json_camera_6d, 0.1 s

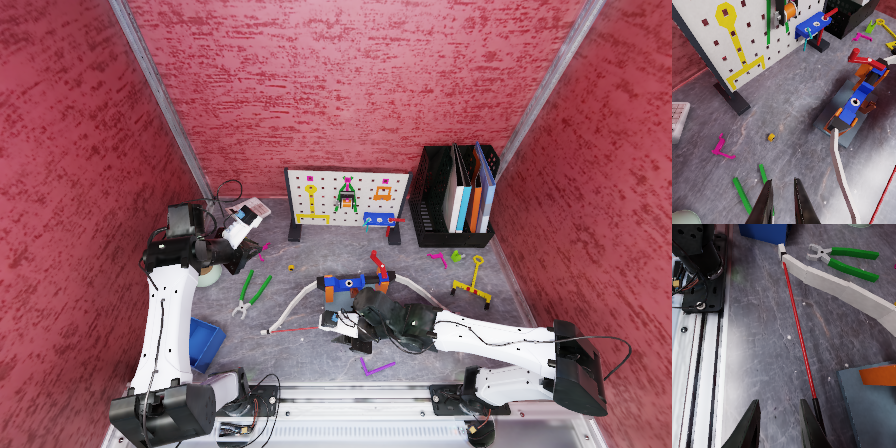R 3 282 720, -70 37 61, 7 -82 57, 27. L -205 61 712, 52 0 85, 71 55 -43, 17. Camera 879, 2 -63 -77
{"right": {"position": [0.003, 0.282, 0.720], "rotation": [-0.711, -0.440, -0.549, 0.066, -0.819, 0.570], "gripper": 0.027}, "left": {"position": [-0.205, 0.061, 0.712], "rotation": [0.469, -0.834, -0.289, 0.712, 0.551, -0.434], "gripper": 0.017}}

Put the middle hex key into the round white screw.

{"right": {"position": [0.010, 0.294, 0.713], "rotation": [-0.729, -0.603, -0.323, 0.285, -0.697, 0.657], "gripper": 0.028}, "left": {"position": [-0.203, 0.060, 0.702], "rotation": [0.467, -0.829, -0.307, 0.702, 0.559, -0.441], "gripper": 0.016}}
